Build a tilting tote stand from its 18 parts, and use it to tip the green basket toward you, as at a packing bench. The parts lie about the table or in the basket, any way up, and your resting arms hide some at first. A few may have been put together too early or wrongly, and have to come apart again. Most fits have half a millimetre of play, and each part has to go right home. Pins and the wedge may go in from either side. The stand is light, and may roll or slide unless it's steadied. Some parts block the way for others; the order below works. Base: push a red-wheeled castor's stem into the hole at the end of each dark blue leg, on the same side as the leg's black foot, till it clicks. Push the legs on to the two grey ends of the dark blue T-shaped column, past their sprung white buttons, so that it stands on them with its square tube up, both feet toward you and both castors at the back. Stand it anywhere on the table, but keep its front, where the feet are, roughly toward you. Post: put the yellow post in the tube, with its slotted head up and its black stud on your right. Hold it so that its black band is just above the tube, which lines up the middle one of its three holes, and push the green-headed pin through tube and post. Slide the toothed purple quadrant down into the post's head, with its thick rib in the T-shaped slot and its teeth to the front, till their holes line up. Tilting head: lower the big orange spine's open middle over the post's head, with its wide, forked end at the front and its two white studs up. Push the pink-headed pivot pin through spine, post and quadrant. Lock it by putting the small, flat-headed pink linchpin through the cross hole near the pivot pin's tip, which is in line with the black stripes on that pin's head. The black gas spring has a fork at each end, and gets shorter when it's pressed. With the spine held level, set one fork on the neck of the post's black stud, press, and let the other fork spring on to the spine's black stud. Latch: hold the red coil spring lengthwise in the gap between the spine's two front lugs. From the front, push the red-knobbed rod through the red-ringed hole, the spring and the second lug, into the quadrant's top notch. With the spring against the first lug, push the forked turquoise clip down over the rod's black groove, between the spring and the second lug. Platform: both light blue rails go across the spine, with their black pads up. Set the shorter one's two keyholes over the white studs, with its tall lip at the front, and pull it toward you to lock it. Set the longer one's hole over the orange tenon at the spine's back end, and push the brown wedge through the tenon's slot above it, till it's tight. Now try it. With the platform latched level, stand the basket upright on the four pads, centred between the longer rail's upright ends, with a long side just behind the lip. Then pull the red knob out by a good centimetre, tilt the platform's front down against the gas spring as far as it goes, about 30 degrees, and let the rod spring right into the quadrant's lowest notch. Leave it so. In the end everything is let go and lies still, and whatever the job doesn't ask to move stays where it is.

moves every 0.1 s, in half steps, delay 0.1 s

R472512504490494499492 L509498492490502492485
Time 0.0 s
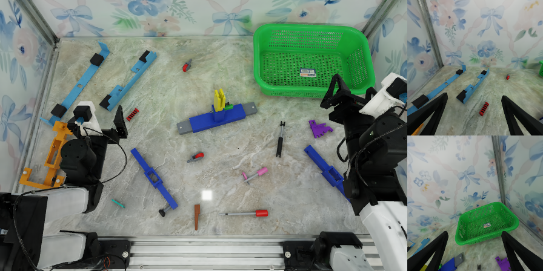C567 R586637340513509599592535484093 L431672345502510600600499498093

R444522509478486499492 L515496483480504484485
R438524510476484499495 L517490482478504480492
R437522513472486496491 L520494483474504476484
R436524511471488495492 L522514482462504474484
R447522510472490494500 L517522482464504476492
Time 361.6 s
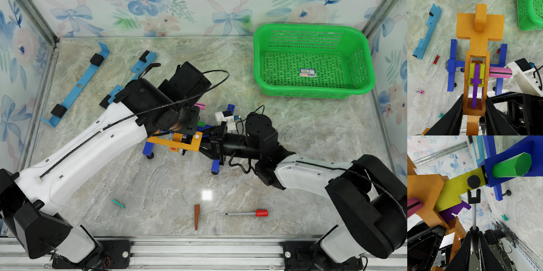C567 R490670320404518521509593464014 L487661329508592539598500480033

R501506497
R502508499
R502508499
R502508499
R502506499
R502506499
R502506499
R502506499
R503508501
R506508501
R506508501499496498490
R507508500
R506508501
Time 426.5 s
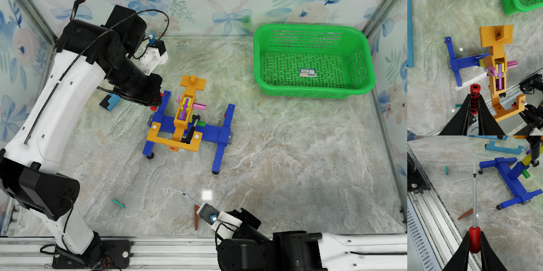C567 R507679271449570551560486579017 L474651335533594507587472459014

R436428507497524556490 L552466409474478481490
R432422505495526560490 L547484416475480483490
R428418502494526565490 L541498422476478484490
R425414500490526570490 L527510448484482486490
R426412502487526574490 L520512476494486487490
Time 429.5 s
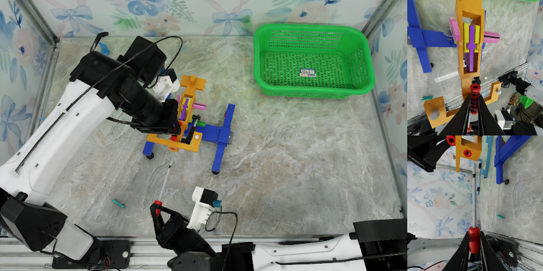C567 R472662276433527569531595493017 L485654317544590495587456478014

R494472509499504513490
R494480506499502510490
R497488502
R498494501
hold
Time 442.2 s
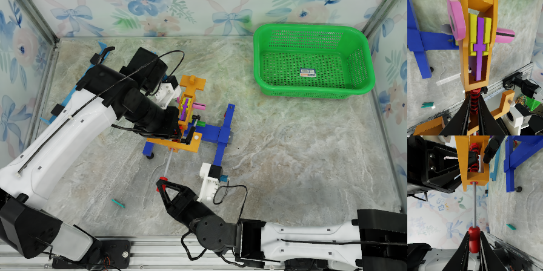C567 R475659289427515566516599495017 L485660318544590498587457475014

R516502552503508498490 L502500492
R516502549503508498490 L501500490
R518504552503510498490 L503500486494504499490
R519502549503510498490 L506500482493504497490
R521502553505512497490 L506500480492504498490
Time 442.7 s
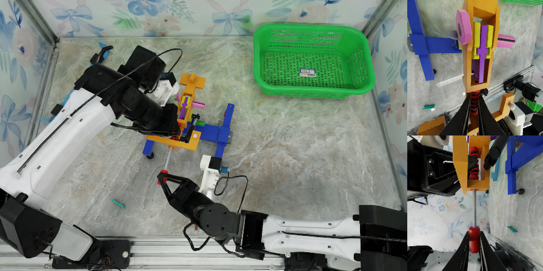C567 R475659293424515564516599495017 L484660320543590502588458475014

R523502556505516497490 L506500480492506498490
R526502561505518497490 L505500478492506498490
R528502563503520498490 L505500478492506498490
R527502559503520498490 L505500478492506498490
R526502552503522498490 L505500478492506498490
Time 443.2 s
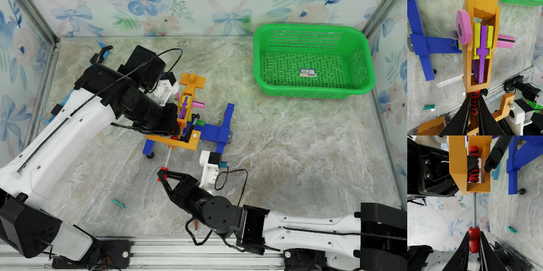C567 R476659295423515562516599496017 L484660320544590501587458475014

R521502541503518498490 L503500482494504499490
R515502531503516498490 L500500488
R514502529503514498490 L500502488
R513502528503514498490 L500502488
R513502528503514498490 L500502488
R514502529503514498490 L501502490
R513502528503514498490 L501502490
R513502528503514498490 L501502490
R514502529503514498490 L501502490
R514502529503514498490 L501502490
R514502529503514498490 L501502490
R513502528503514498490 L501502490
R514502529503514498490 L501502490
R514502529503514498490 L501502490
R514502529503514498490 L501502490
R514502529503514498490 L501502490
R514502529503514498490 L501502490
R512502523503512498490 L501502490
R509502518502508499490 L501502490
R506502513502506499490 L501502490
R504502507500504500490 L502502492
R502502503500502500490 L502502492
R503502505 L503502493
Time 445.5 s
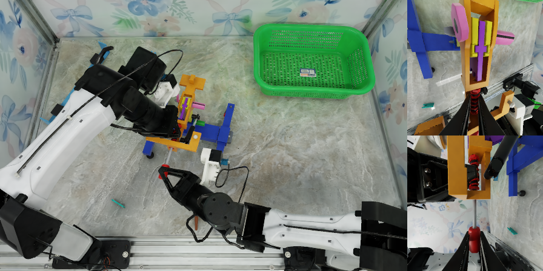C567 R476659296423515562515599495017 L484660318544590499587458475014

R504502510 L502500496
R504502510 L502500496
R504502510 L503500498
R504502510
R505502511
R505502511
R504500510
R504500510
R504500510
R504500510
R504500510
R504500510
R504500507501504487490
R503498505500502477490
R506504506499504468490
R509510506498504463490
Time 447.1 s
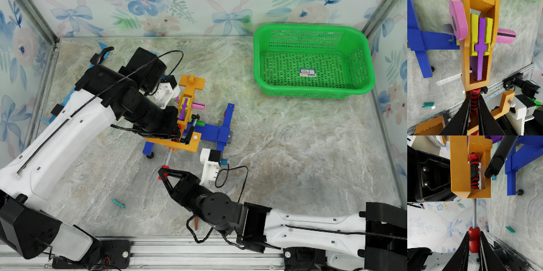C567 R476660295423521561522597494017 L484661318543590499587458475014

R513514509498504463490
R514518510498504463490
R513522509499506456490
R513526509496508448490
R508518509502510473490
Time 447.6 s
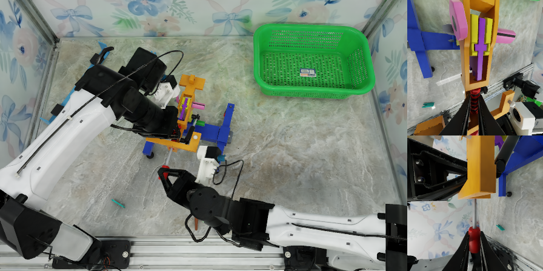C567 R476660295428535560537592491017 L484661318543590499587458475014

R505508508506510501490
R504500510509510518490
R502494511510510524490
R501486513510510527490
R501480513508510528490
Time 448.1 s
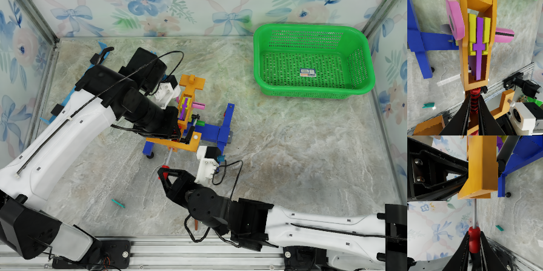C567 R476660295427531561533594493017 L484660318544590499587458474014

R504474514510508539490
R507470515511506547490
R507476512513502551490
R509484511513500551490 L498502504
R510496513514502545490 L498502504
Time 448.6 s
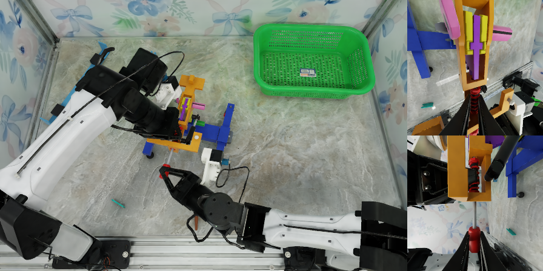C567 R477660296423512562514599497017 L485660317544590498586457474014

R509508511517502542490 L498502504
R506516510509504511490 L498500504
R505522508500506481490 L498498504
R504510510491508463490 L498498504
R502500511488508458490 L498498504
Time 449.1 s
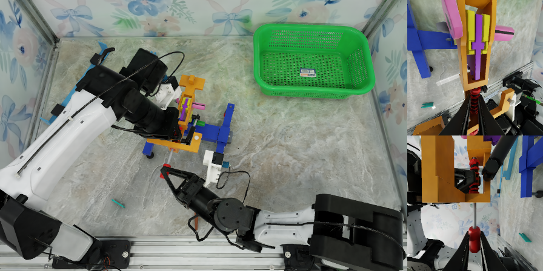C567 R477660296421497562498600503017 L485661317544590498586457474014

R502500511490508466490 L498500504
R502500511494508480490 L498498504
R500498507498506489490 L498500504
R498498504500504496490 L498498504
R497498502 L499498506
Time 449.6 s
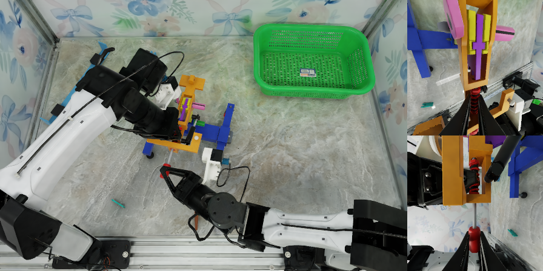C567 R477660296422512562514599498017 L485661317544590497586457474014

R497498499499502498490 L500498504
R497498499 L500498504
R496498500 L500498504
R496498500 L499498506
R496498500 L500498504
R497498499 L500498504
R497496499 L500498504
L500498504
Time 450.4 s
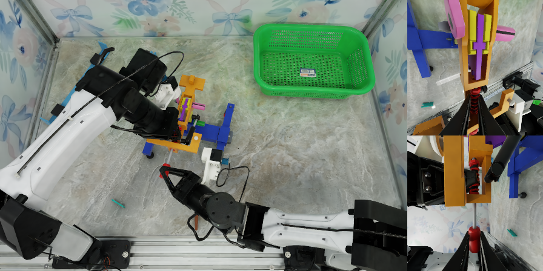C567 R476660297423513562515599498017 L485661317544590497586457474014

L500498504
L500498504
L500498504
L500498504
L500498504
L500498504
R505498508 L500498504
R511498517501500506490 L500498504
R511498517501500506490 L500498504
R512498523501500506490 L500498504
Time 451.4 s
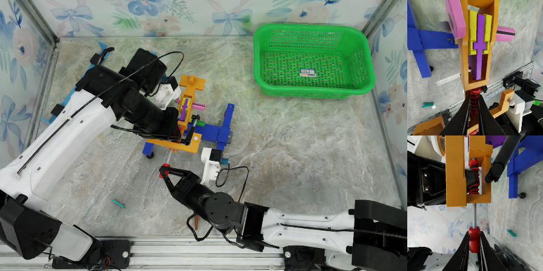C567 R476660297423513562515599498017 L484661317544590497586457474014

R514496527501502506490 L502498503
R514496527501504506490 L502498503
R514498527501504506490 L502498503
R515498528501504506490 L502498503
R513498525501504506490 L502498503
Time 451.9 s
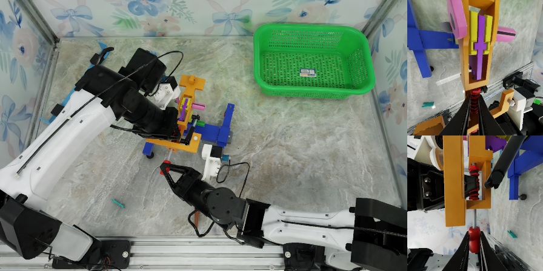C567 R477660299422513562514599498017 L484661317544590497587457474014

R513498520500504504490 L502498503
R509498511500502504490 L502498503
R506500506500500504490 L502498503
R505500504500498504490 L502498503
R503500501 L502498503
L502500503
L502500503
L502498503
L502498503
L502498503
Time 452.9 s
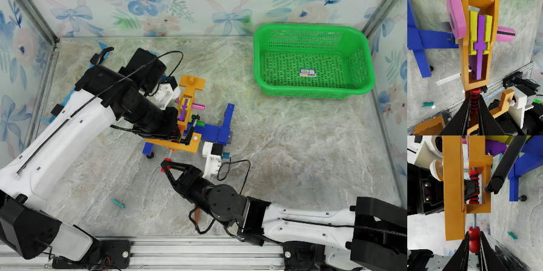C567 R477660300422512562514599498017 L484661317544590497586457474014

L502500503
L502500503
L500500504
L500500504
L500500504
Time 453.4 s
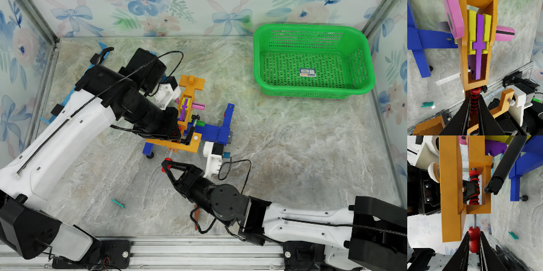C567 R477660300422511561512599498017 L484660317544590497586456474014

L500500504
L500500504
L500500504
L501500502
L500500500500500500490
L501500497
L500500496
L500500496
L500500496
L500500496
L500500496
L500500496
L500500496
L500500496
L500500496
L500500496
L500500496
L500500496
L500500496
L500500496
R500500500502500499514 L500500496
R500500500500500500514 L500500496
R500500500500498500513 L500500496
R493502488500494500500
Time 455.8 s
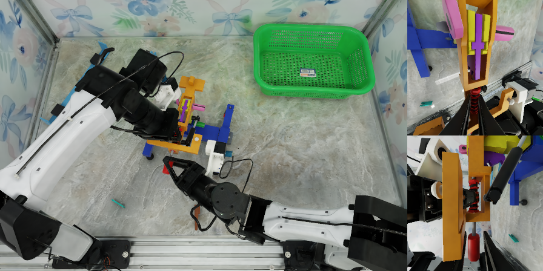C567 R479660302424511564512599498030 L485660316545589496586456475014

R489502483502492499500 L496502509
R490502485502492499500 L497502514
R493502488501492497500 L497502514506500501515
R493502488501492497500 L499502513506498501515
R494502490501494497500 L499502513506498501513
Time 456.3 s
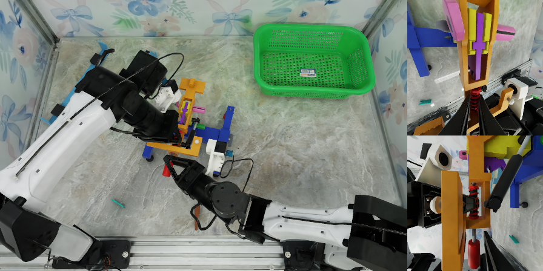C567 R479660302423510563511599498031 L485660314546589493585454476027

R496502493 L496504519508498502500
R497502495 L494504518509498504500
L494504518507498503500
L494504518507498503500
L496504517507498503500
